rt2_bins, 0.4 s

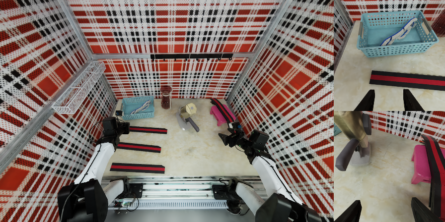R 306 -313 159, 80 38 -46, 45 -89 4, 71. L 360 349 167, 81 1 -59, 2 -100 1, 40. Camera -43 58 798, 64 1 -77, 1 -100 0

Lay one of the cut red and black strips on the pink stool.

0 124 164 130 123 138 141 46 128 128 128 128 128 128 138
